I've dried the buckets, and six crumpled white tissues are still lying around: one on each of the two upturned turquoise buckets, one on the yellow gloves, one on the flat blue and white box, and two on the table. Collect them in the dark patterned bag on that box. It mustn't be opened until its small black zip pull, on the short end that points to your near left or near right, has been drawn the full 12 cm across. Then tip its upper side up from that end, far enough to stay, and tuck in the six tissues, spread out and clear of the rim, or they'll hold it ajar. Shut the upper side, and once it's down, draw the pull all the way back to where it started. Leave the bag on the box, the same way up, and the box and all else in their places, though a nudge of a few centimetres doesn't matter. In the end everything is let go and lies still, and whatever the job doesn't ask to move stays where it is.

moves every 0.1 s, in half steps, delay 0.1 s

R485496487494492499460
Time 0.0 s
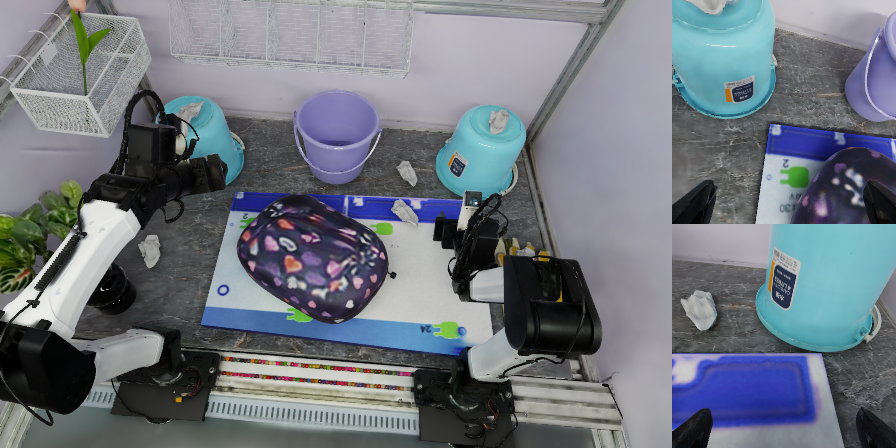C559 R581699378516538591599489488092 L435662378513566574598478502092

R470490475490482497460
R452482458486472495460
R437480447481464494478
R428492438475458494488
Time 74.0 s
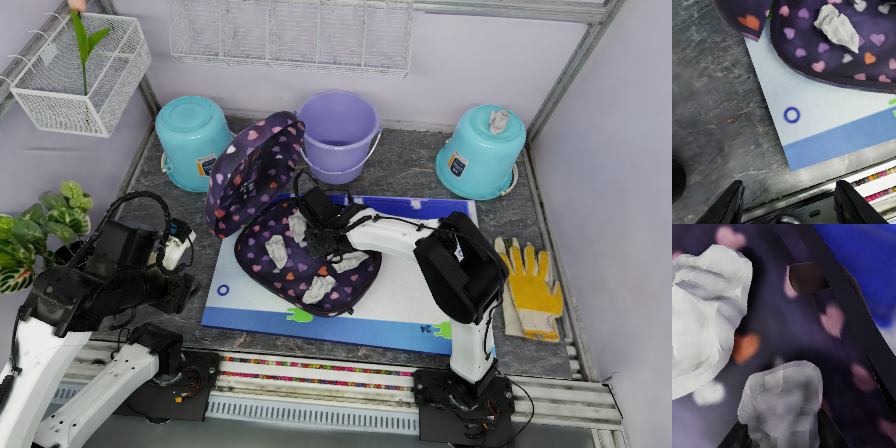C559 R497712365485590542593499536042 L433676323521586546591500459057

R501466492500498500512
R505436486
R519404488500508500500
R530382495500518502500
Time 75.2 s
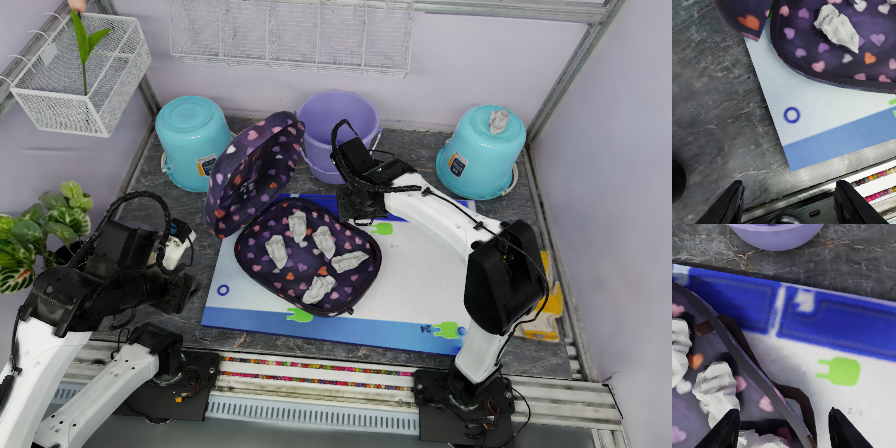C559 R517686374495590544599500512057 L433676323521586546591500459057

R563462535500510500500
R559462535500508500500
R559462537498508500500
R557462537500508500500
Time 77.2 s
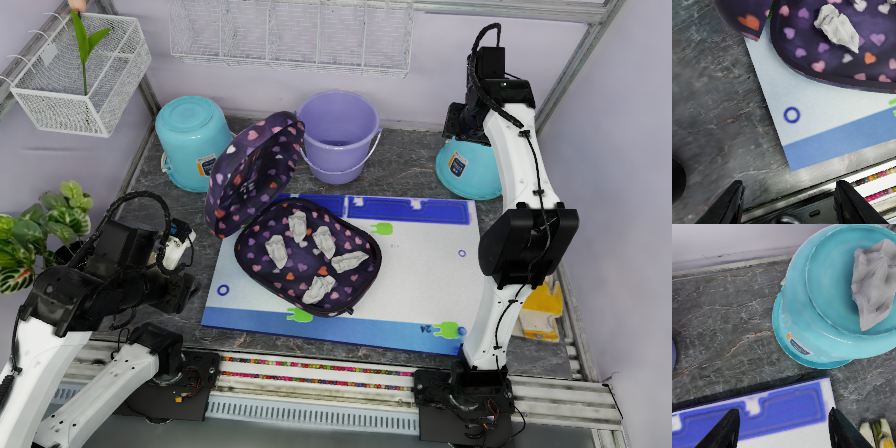C559 R577659407516583554597499474057 L433676323521587546591500459057

R561504549504502498500
R561504551506500499500
R535516535
R531516535502496500500
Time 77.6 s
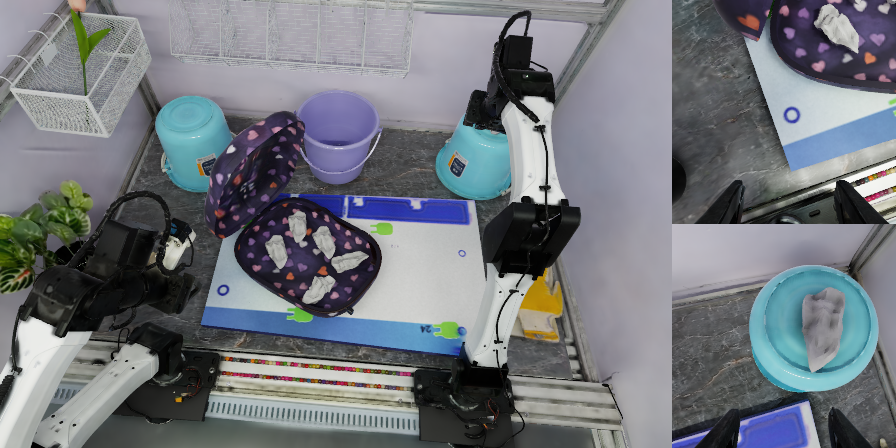C559 R589656413521579557595498469057 L433676323521587546591500459057

R527516538502496500500
R528512544504496500500
R519520534
R518526526498498500500
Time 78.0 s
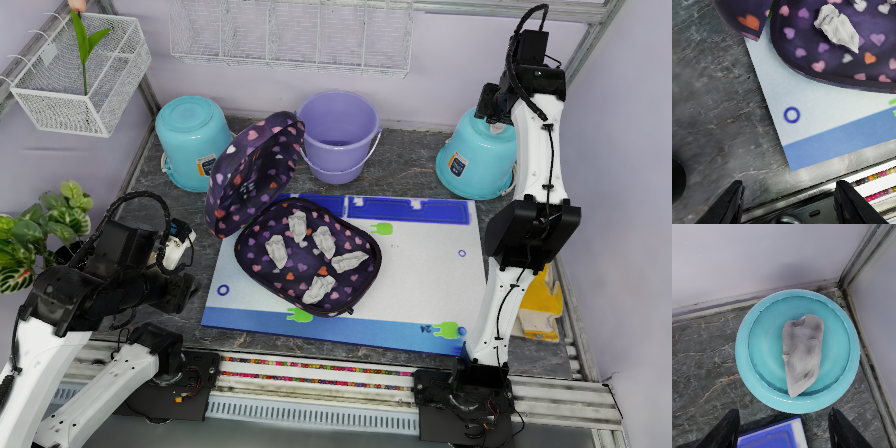C559 R595653417522576561594499467057 L433676323521587546591500459057

R514526525498496500500
R512522527500496502500
R512522527500496502500
R512524527500496502500
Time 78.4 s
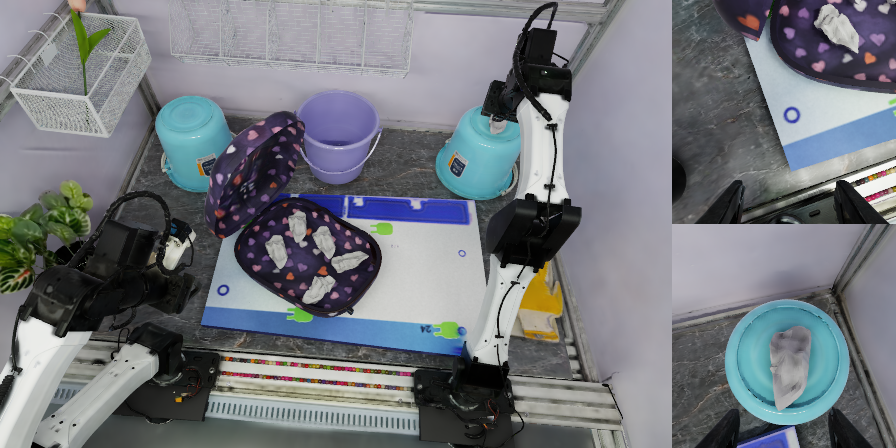C559 R598652419523575562594499466057 L433676323521587546591500459057

R510524525500496500500
R508526527
R508524527502496500500
R504526528
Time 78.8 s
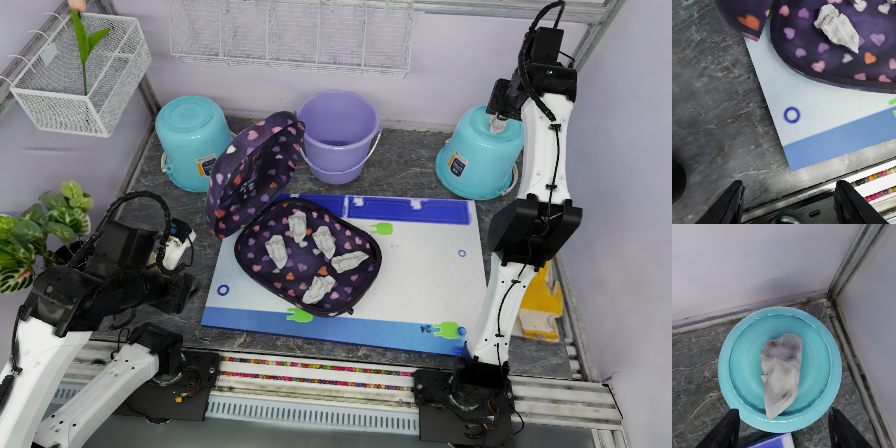C559 R601652420524574563594499465057 L433676323521587546591500459057

R500530522
R496520520
R496518520
R496518520
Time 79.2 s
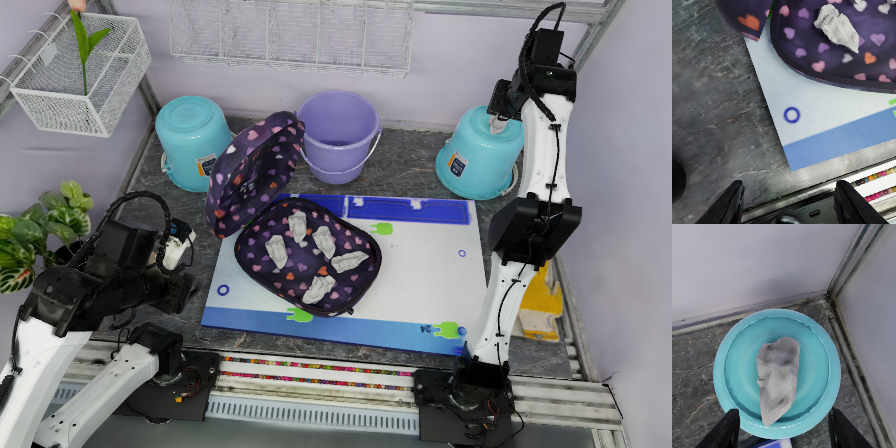C559 R602653420525574563594499465057 L433676323521587546591500459057

R496516518
R495516516
R497516514
R499516510
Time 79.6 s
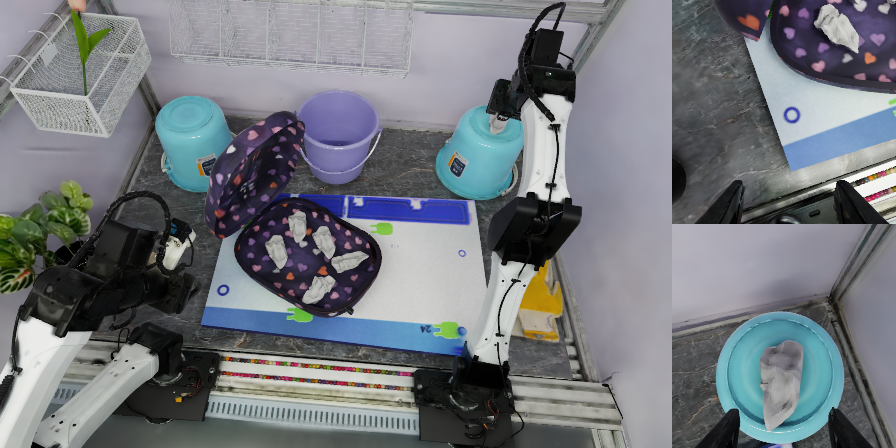C559 R601653422523573564594499466057 L433676323521587546591500459057

R499512506
R498504502
R500494500
R500492500
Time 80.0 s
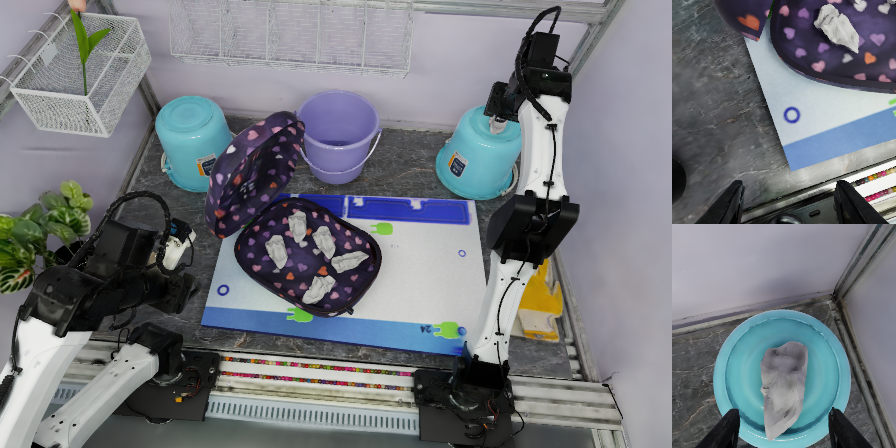C559 R601656423523574563594499467057 L433676323521587546591500459057

R500492498
R498496498
hold
hold
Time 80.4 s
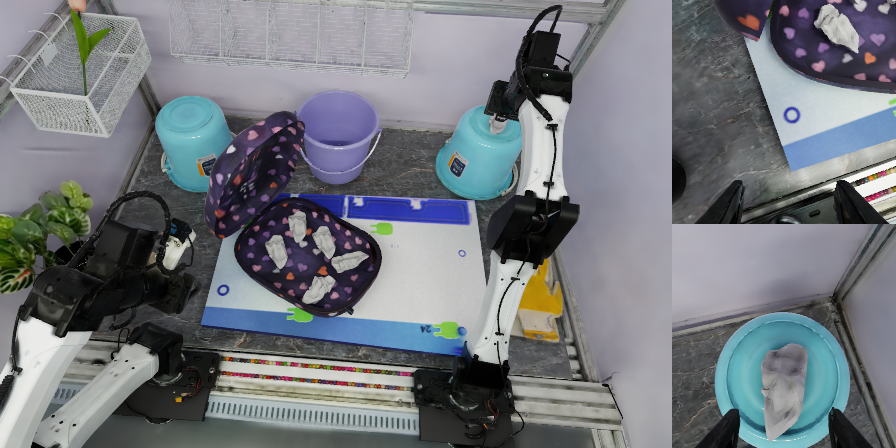C559 R601655423523574564594499467057 L433676323521587546591500459057

R503514506498500500506
R503528516498500500506
R504544524
R504556528
R506558526
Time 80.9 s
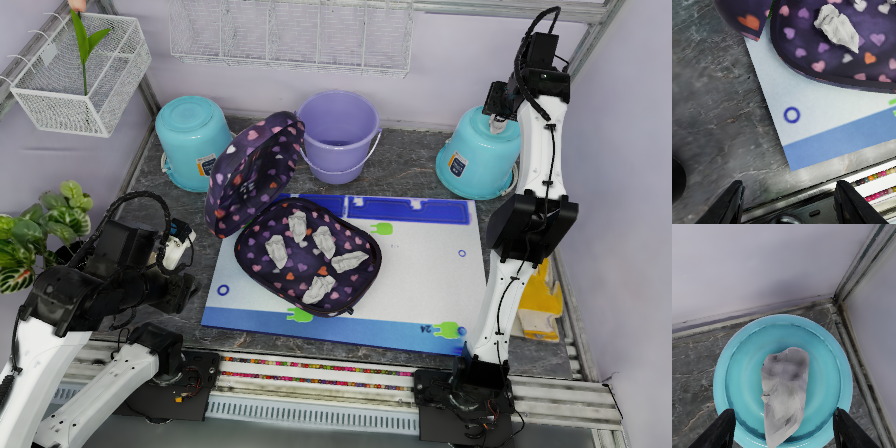C559 R601658425523574564594499467062 L433676323521587546591500459057

R504542520
R504530518
R503526516
R503528514
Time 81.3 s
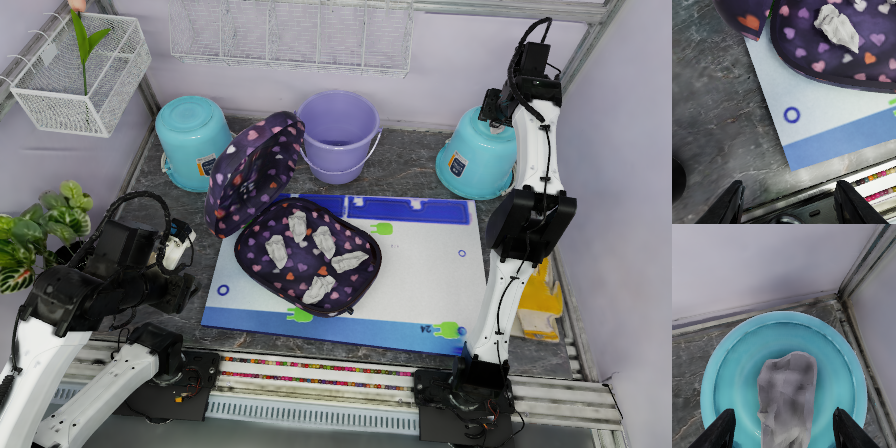C559 R602664427523574563594499467062 L433676323521587546591500459057

R503524512
R503524512
R505526512
R505530512
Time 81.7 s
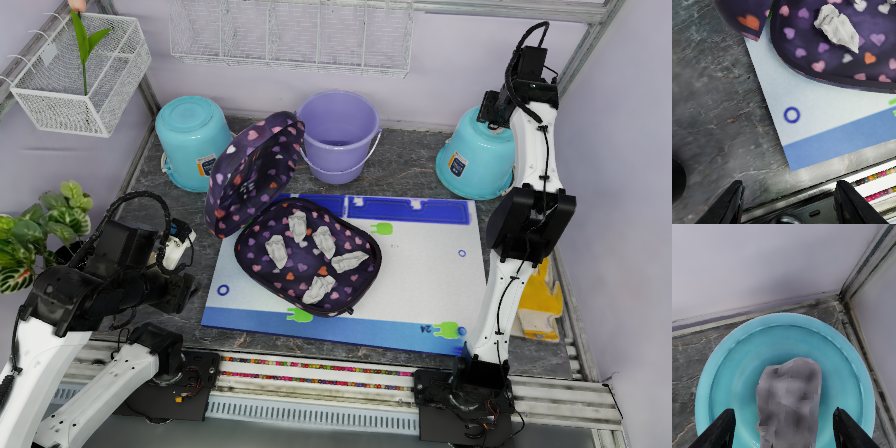C559 R602666428523574564594499467062 L433676323521587546591500459057

R505530508
R503528506
R502522504
R502518502
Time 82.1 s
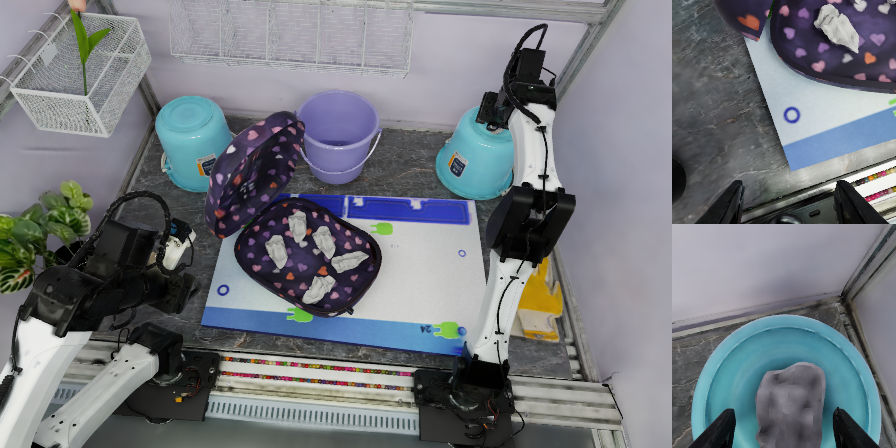C559 R602667429523573564594499467062 L433676323521587546591500459057

R502518502
R504518502
R502516500
R502514500
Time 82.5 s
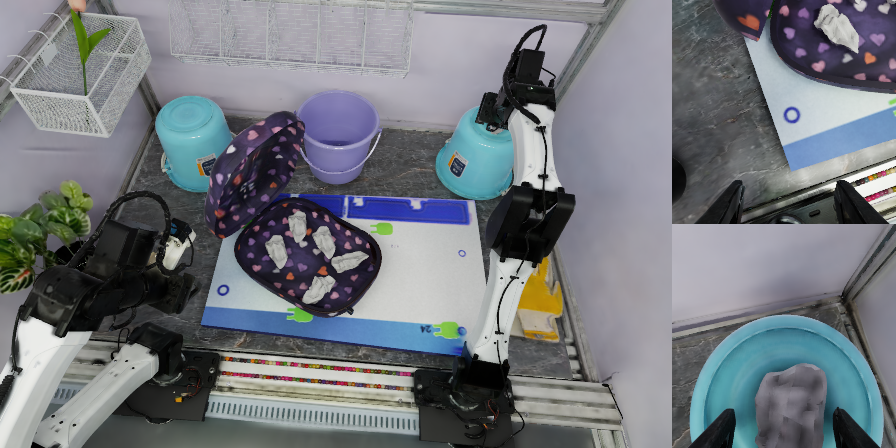C559 R602668429523574564594499467062 L433676323521587546591500459057

R502508500
hold
hold
R500496500
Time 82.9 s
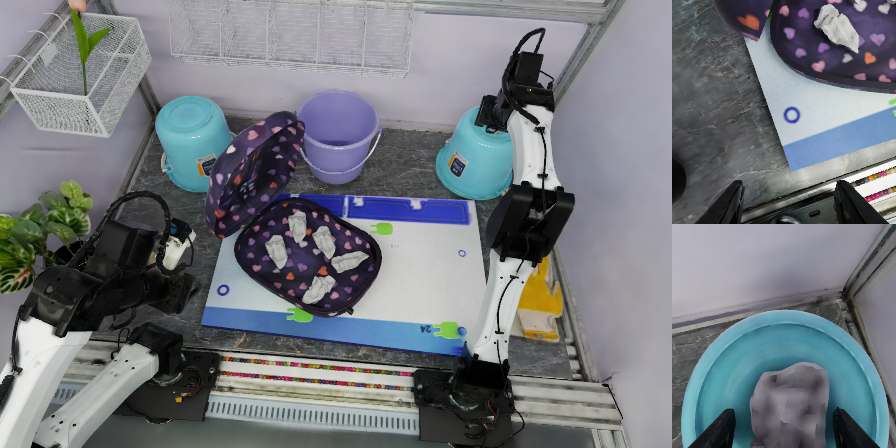C559 R603670429522575563594499467062 L433676323521587546591500459057

R500496500
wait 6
R500498500500500500495
R500500500500500500495
R500500500500500500492
R500500500500500500492
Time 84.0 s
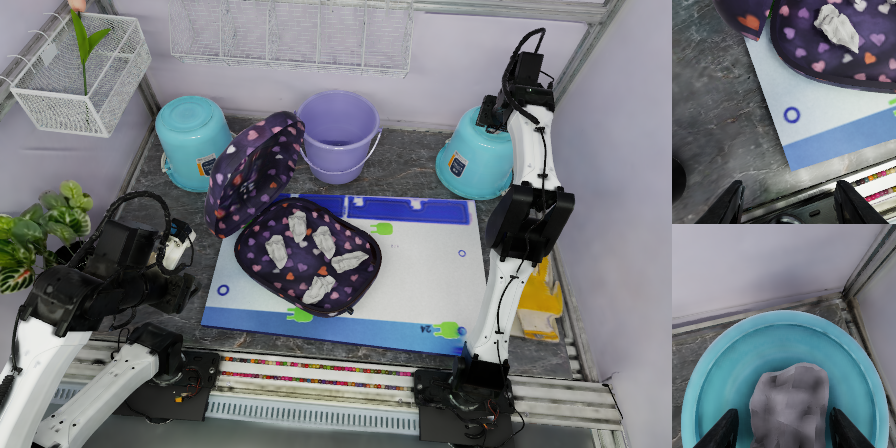C559 R603670429522574563594499467057 L433676323521587546591500459057

R500500500500500500492
R500502500500500500492
R500502500500500500492
R500502500500500500492
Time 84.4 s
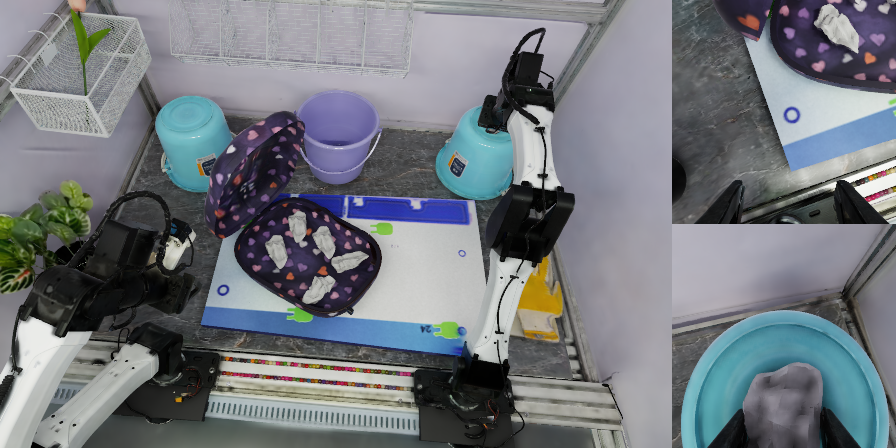C559 R603670429522574563594499467045 L433676323521587546591500459057

R500502500500500500492
R500504498500500500492
R500480498500500500492
R500456498500500500495
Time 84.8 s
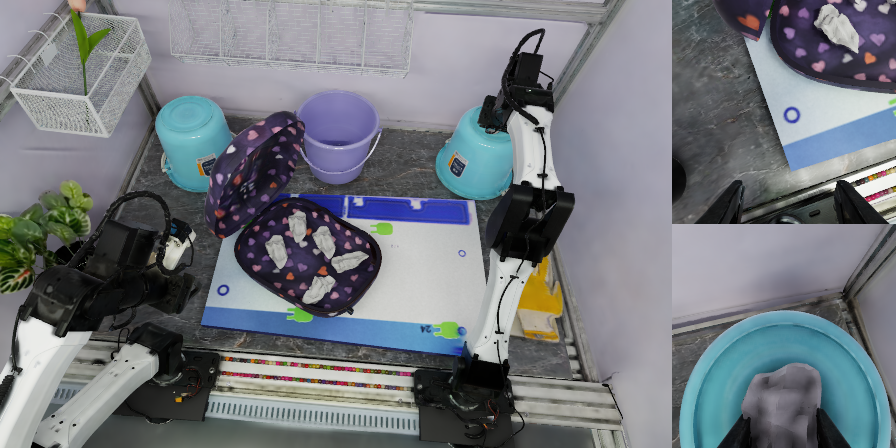C559 R603671430522574563594499467038 L433676323521587546591500459057

R478448484498500498495
R459464467492498497506
R437500443480498498500
R420494433480498498500
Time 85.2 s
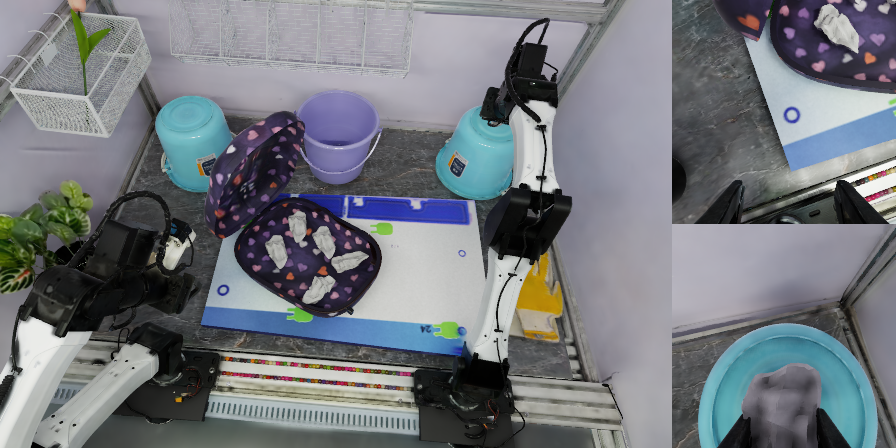C559 R601666430522574563595499468038 L433676323521587546591500459057

R413472429486498497500
R420456431492500497500
R423466428492502497500
R430478430492504497500
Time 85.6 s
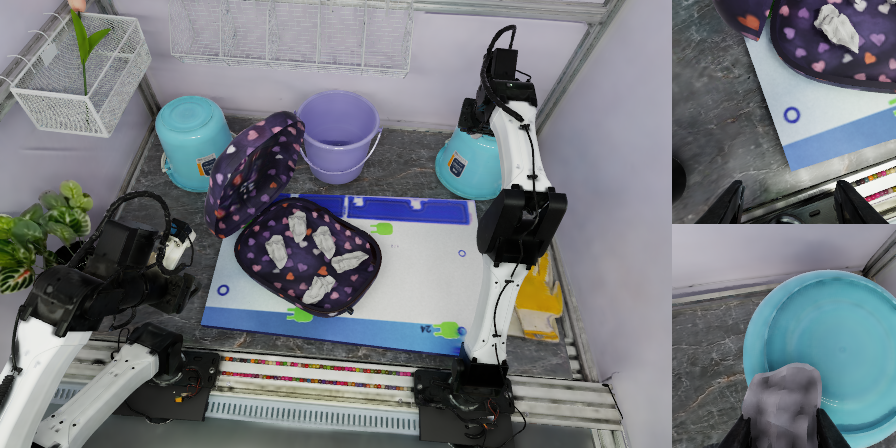C559 R587668422520580557596495473038 L433676323521587546591500459057

R432488430494504497500
R434486432496502496500
R434482436500502496500
R437476443504502498500
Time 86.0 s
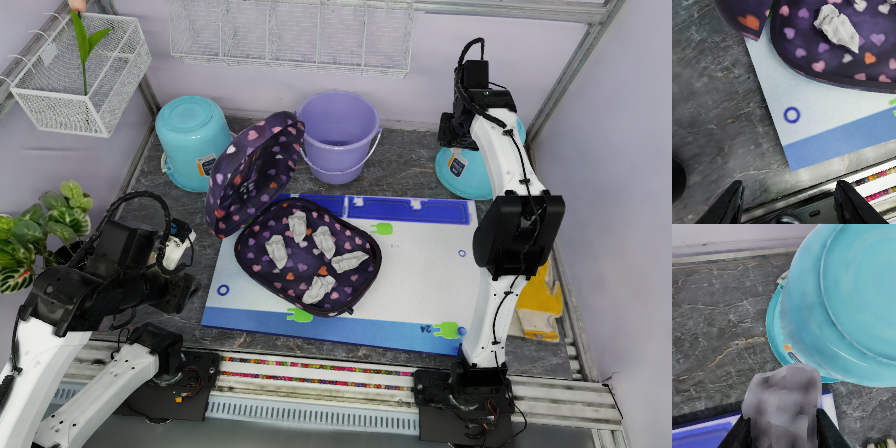C559 R574672411519584550597492477038 L433676323521587546591500459057

R437478445506502497500
R437482445506502497500
R439486445506502497500
R439488445506500499500
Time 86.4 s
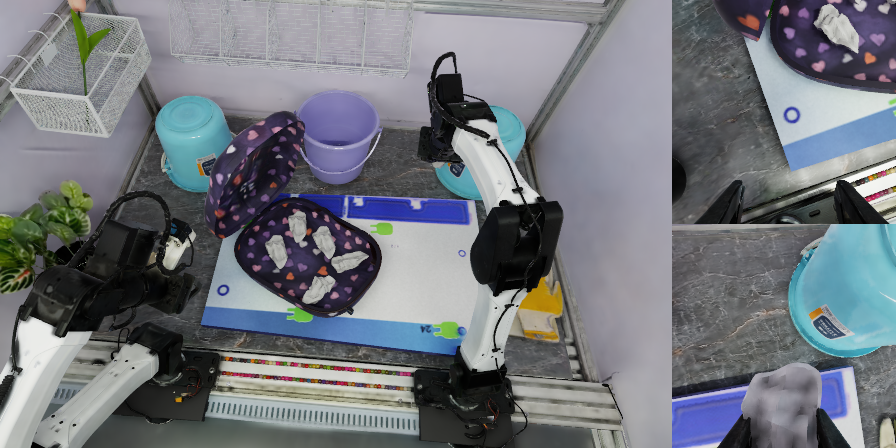C559 R563674403518586548598491480038 L433676323521587546591500459057

R439488445506500499500
R439488445506500499500
R439488447504500500500
R439490447504500500500
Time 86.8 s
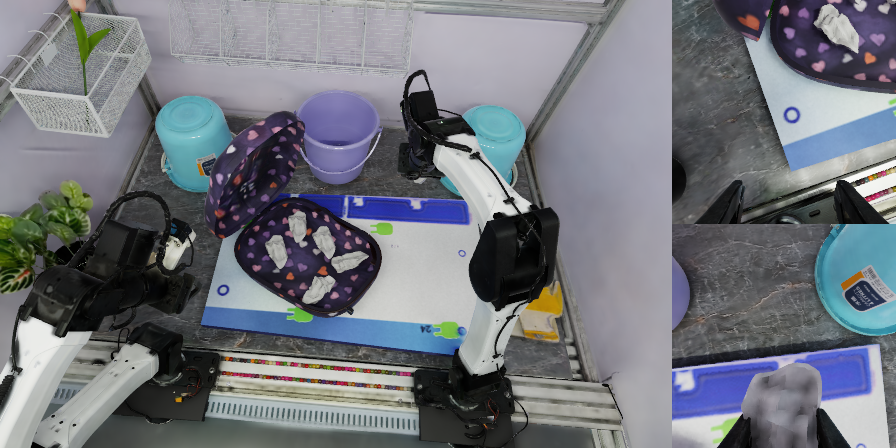C559 R551678394516587547598490485038 L433676323521587546591500459057

R441492447502500500500
R441494443502500500500
R441494443502500500500
R443494441502500500500
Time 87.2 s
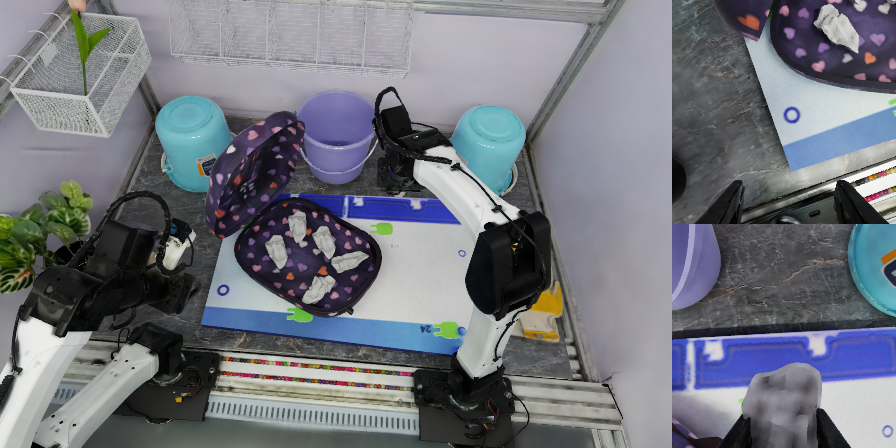C559 R539681386513588546599490490038 L433676323521587546591500459057

R443494441502500500500
R445494441502500500500
R445496441502498502500
R447498440502498502500
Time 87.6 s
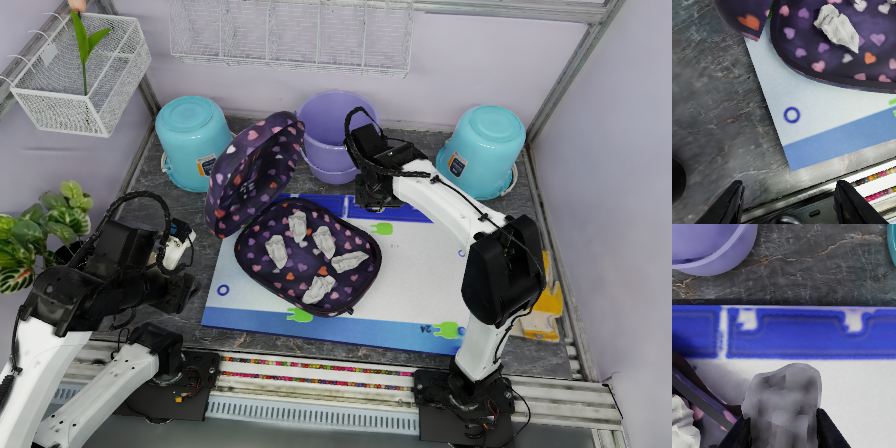C559 R527684377510589544599491496038 L433676323521587546591500459057

R447498442502498502500
R445498445504498502500
R445498445506498503500
R445502445506496503500
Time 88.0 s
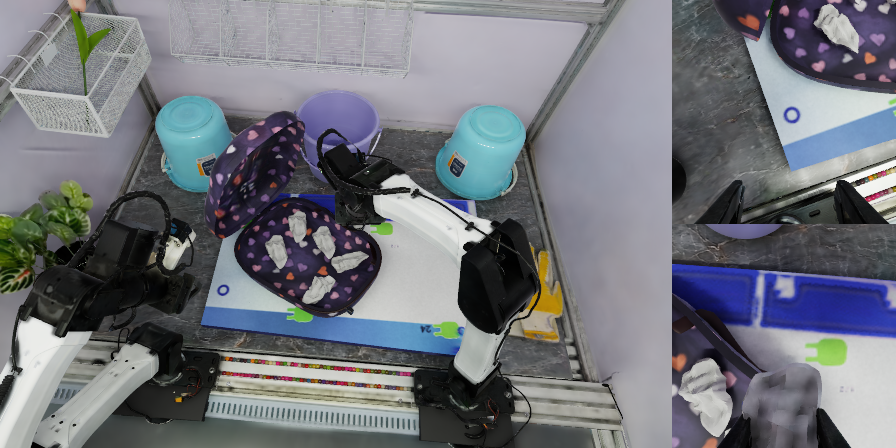C559 R516688368506590543600492502038 L433676323521587546591500459057

R447502446506496503500
R445500451508496505500
R443500451510496505500
R443504451510496505500
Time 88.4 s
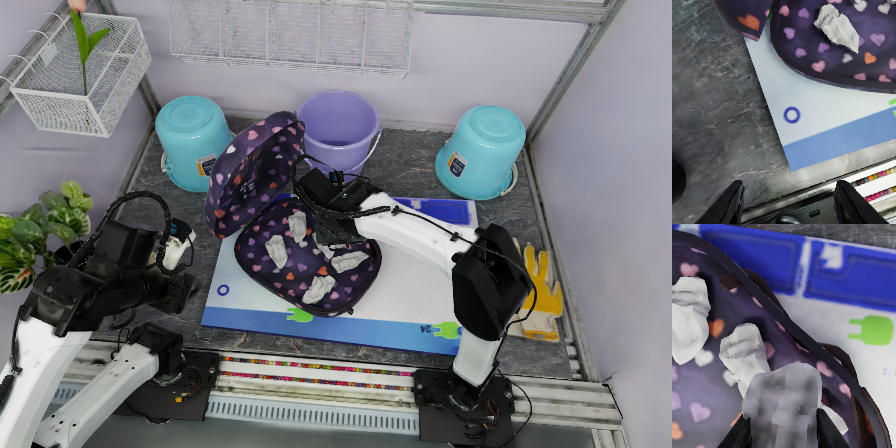C559 R505692359502590543599494509038 L433676323521587546591500459057

R444508453511496507500
R444512455511496507500
R444520457511496507500
R444524461513494507500
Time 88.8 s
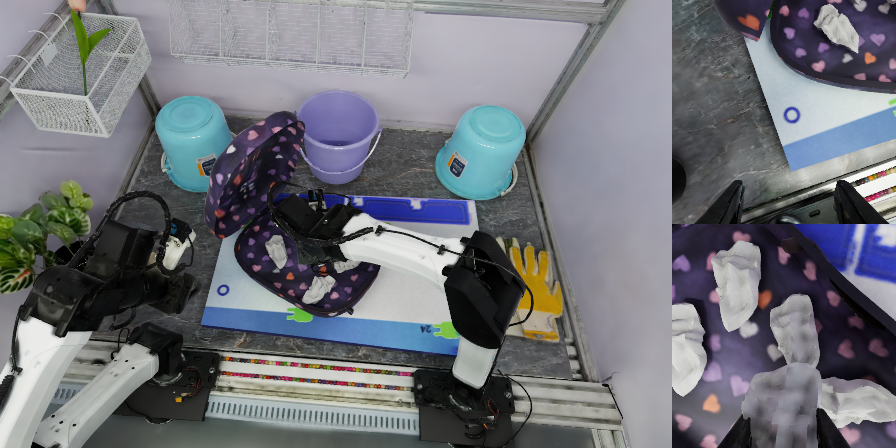C559 R494695350495589545599498515038 L433676323521587546591500459057

R462522475510498503500
R479534494508500501500
R491538509508504499500
R495542510508504499500
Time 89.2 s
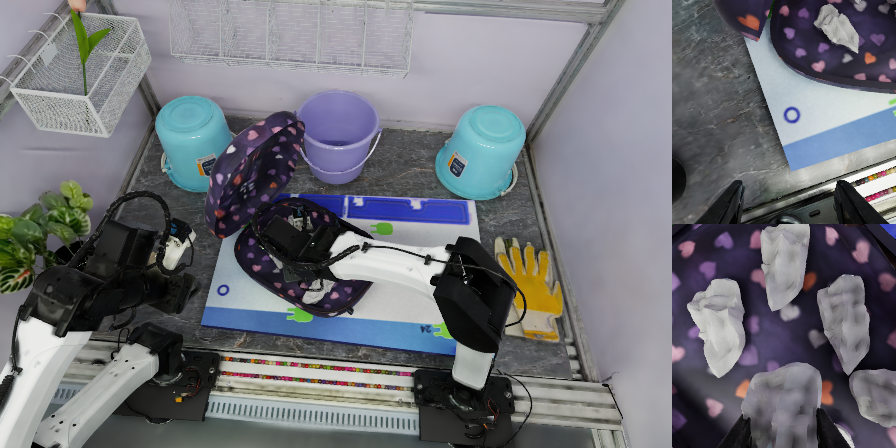C559 R487699345489588547598502520038 L433676323521587546591500459057

R497528510508504497500
R501520512508504497500
R501514514508504497500
R505518514506504495500
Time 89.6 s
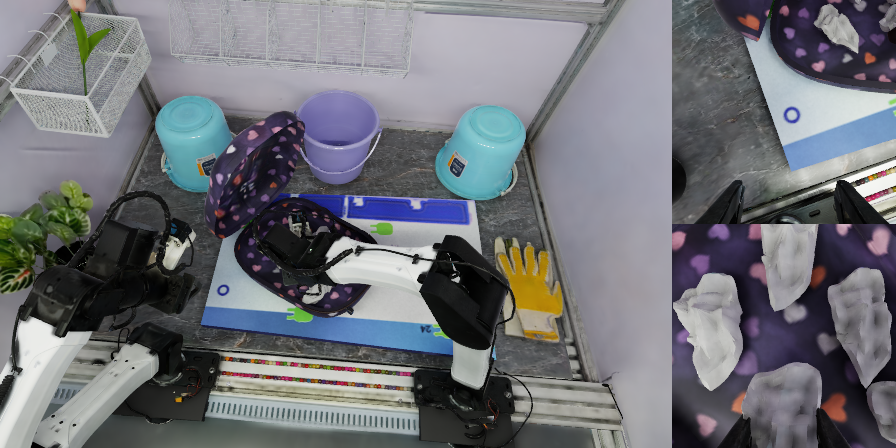C559 R486704346488587548598503520038 L433676323521587546591500459057

R507524511503504494500
R509524509503504494500
R511522509503504494500
R511520509503502494500
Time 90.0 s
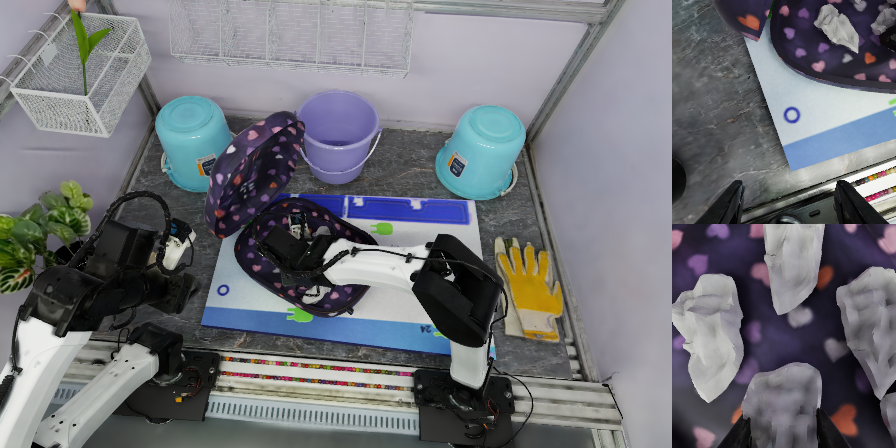C559 R485707347487587548598503520038 L433676323521587546591500459057

R511516509503502494500
R511512507503502494500
R510508505503502494500
R510504503503502494500
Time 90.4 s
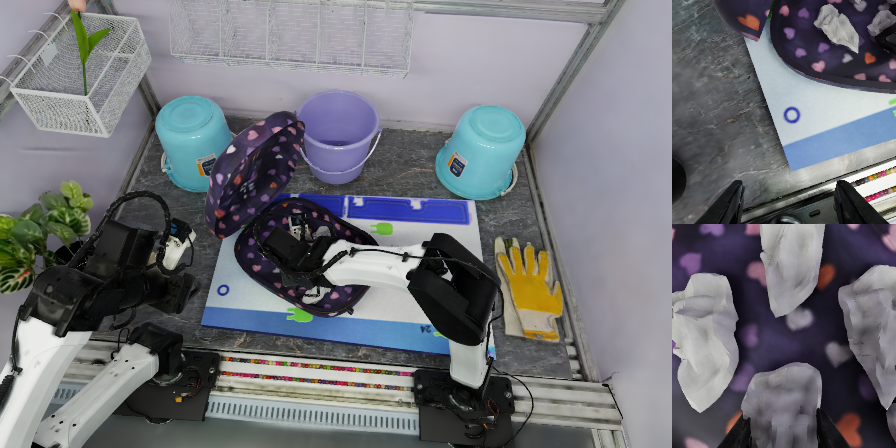C559 R485709348487586549598503520038 L433676323521587546591500459057

R512504503501502494500
R512506503501502492500
R512506501501502492500
R512504501501502494500
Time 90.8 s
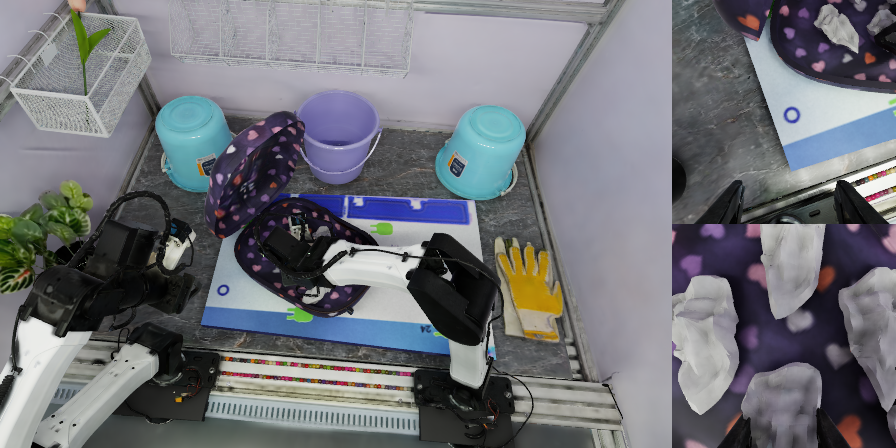C559 R485709348487586549598503520038 L433676323521587546591500459057

R510502499
R506500499
R504500498
hold
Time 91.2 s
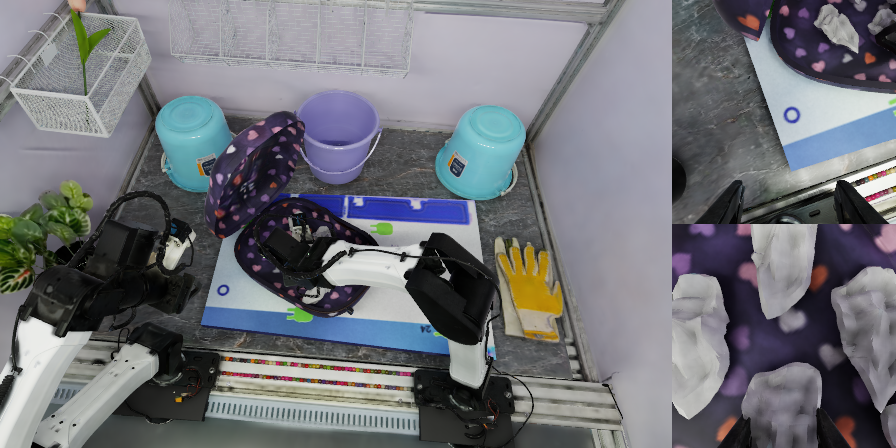C559 R486710348490586550598501519038 L433676323521587546591500459057

hold
hold
hold
hold
R500498500500500500519
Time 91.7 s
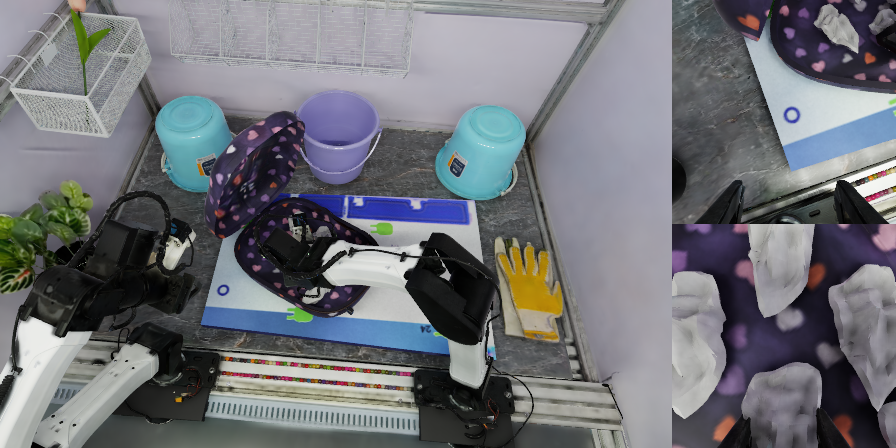C559 R487710348490586550598500519038 L433676323521587546591500459057

R500496500500500500520
R501470492500500500512
R503442484
R501414484499504514500
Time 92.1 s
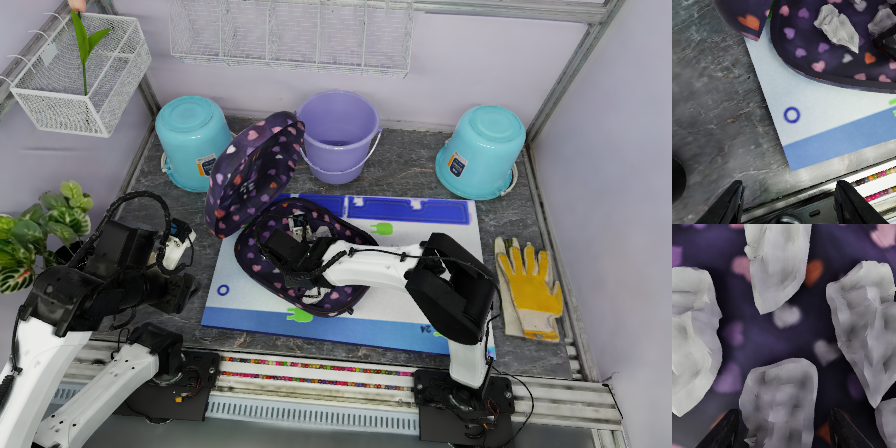C559 R488710347492587549598498519057 L433676323521587546591500459057

R491384487501510530500
R486370495500514546500
R482374500497516553500
R480384504493516555500
